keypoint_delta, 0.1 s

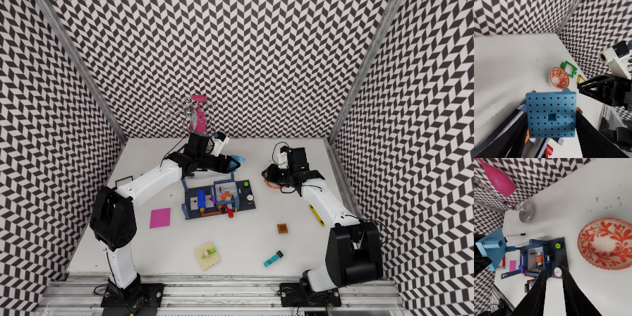R 114 714 497, -50 68 54, 82 57 4, 25. L -25 684 529, 75 56 34, 64 -51 -57, 64. Camera 880, -1 77 63, 100 1 0

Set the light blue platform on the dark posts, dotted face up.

R513491479531545478550527481 L510509500467556483478518487
